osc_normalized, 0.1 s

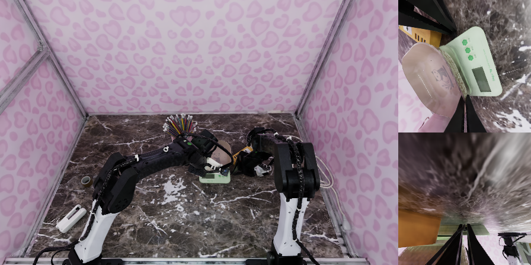R 372 -207 20, 1 50 -86, -100 1 0, 9. L 373 -76 66, 32 -24 -92, -84 38 -39, 5. Camera -132 -66 886, 64 2 -76, 1 -100 -2

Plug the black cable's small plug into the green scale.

[0.000, 0.002, 0.004, 0.000, 0.000, 0.000, 1.00, 0.000, 0.000, 0.000, 0.000, 0.000, 0.000, 1.00]
